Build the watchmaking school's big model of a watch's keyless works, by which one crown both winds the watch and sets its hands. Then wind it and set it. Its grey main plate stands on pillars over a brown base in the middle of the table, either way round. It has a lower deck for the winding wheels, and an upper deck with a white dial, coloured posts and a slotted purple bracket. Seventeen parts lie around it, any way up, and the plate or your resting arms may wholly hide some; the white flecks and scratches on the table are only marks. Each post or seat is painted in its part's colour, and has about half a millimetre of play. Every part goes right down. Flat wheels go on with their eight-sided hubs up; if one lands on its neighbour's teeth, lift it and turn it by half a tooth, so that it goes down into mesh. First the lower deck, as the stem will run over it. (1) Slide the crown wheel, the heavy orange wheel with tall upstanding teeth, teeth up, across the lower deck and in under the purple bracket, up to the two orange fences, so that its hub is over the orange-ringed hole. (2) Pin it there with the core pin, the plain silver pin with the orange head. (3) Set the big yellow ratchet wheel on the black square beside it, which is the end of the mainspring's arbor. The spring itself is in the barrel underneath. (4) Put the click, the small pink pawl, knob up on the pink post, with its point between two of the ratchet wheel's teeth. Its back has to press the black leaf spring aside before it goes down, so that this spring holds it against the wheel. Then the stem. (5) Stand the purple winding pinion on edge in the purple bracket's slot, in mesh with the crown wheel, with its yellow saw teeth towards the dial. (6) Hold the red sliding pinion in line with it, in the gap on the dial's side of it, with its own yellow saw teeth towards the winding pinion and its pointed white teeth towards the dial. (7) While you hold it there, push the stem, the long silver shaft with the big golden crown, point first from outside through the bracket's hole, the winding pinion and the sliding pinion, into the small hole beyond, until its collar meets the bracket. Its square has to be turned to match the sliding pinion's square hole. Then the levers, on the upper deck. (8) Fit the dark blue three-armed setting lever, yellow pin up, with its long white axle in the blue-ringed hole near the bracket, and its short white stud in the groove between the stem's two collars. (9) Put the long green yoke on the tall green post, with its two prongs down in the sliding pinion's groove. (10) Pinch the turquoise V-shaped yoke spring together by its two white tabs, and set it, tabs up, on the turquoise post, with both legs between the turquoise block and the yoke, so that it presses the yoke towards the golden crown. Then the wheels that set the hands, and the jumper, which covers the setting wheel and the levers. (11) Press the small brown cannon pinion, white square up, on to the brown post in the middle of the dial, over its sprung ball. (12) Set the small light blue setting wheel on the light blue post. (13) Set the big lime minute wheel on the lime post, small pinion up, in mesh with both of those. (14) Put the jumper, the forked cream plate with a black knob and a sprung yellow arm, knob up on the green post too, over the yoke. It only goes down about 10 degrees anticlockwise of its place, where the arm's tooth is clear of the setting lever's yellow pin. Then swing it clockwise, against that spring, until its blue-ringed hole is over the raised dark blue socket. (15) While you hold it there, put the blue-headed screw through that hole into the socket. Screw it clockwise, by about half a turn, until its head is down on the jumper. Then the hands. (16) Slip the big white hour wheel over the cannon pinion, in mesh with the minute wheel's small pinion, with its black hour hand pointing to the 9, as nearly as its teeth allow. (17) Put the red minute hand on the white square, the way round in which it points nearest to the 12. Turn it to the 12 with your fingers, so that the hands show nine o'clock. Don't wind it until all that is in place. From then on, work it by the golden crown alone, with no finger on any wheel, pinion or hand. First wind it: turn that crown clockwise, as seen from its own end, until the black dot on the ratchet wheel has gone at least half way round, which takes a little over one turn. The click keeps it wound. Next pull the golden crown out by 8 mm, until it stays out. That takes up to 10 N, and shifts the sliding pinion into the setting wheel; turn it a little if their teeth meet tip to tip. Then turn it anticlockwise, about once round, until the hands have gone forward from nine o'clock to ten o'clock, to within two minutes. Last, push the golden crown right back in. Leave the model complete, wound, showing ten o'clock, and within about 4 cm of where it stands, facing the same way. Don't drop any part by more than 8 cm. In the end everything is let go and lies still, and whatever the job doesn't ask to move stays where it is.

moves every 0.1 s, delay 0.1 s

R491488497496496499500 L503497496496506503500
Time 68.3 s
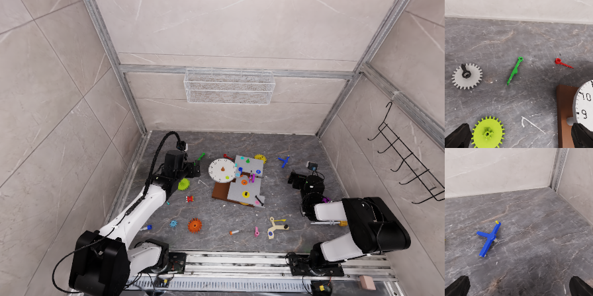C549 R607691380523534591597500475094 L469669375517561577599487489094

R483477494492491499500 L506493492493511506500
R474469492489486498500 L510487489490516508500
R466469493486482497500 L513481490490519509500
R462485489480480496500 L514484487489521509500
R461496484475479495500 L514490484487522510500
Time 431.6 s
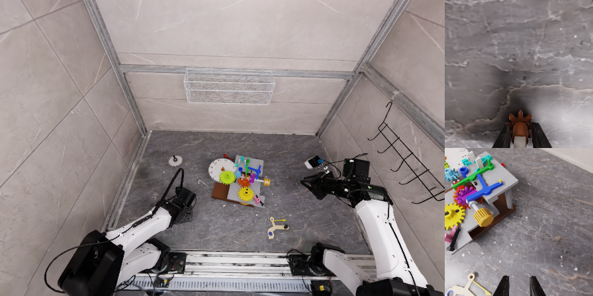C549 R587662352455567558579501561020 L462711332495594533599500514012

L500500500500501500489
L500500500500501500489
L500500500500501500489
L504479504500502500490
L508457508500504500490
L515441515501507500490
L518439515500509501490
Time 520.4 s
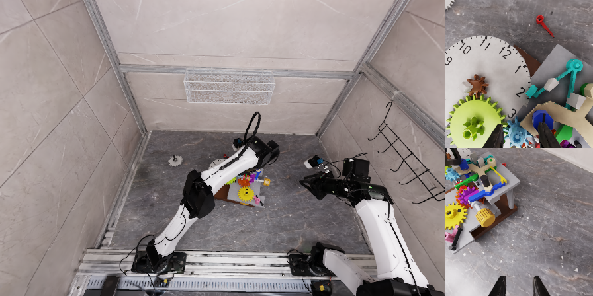C549 R586661351454568558579501562026 L524672373475587543591506541033

L510506515503498494500
L513502512504499493500
L515498509505500492500
L516494507505501491500
L517491505506501491500
L516491505506501491500
L516492505506501491500
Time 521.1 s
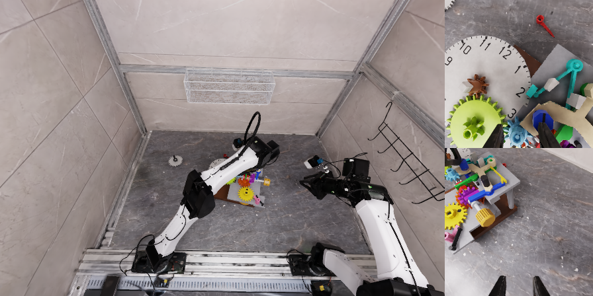C549 R586661351454568558579501562026 L524672373474586543591507541033

L516492506505501491500
L516491506505501491500
L516491506505501491500
L516491506505501491500
L516492506505501491500
L515492505505501491500
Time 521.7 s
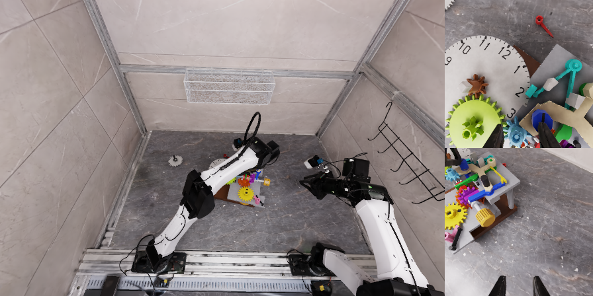C549 R586661351454568558579501562026 L525672373476586545591504541033

L512492504504501493500
L504493500501501496500
L500491498
L498491497
L497492497
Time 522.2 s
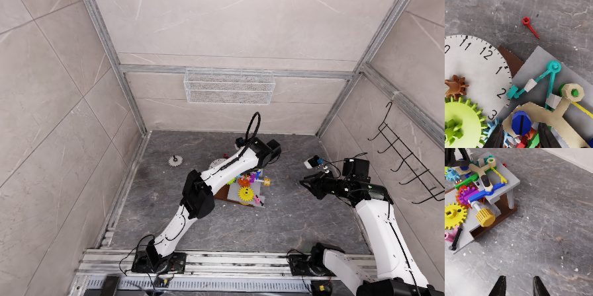C549 R586661351454568558579501562026 L528671375482586547591497541033

L497495498
L497498498
L498500498
L498501499
hold
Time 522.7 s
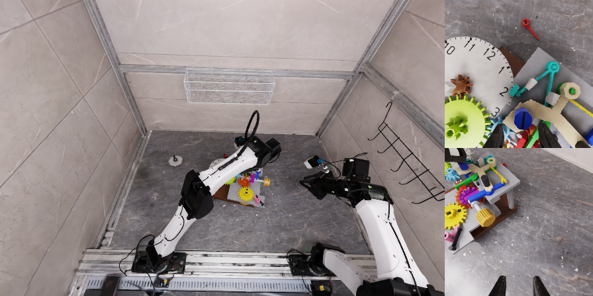C549 R586661351454568558579501562026 L528670374482586547591497541033

hold
hold
hold
L500500504500506501500
L499500507500511502500
L499503507499510502500
